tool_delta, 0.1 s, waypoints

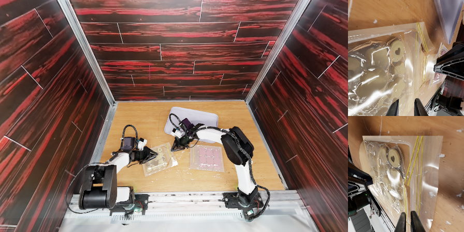R -6 836 394, -69 67 -27, 64 74 21, 4. L -115 832 358, 75 60 28, 56 -80 20, 16. Camera 885, 0 78 62, 100 0 0

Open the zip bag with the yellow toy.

R500500500501500499501 L497486500507500497501
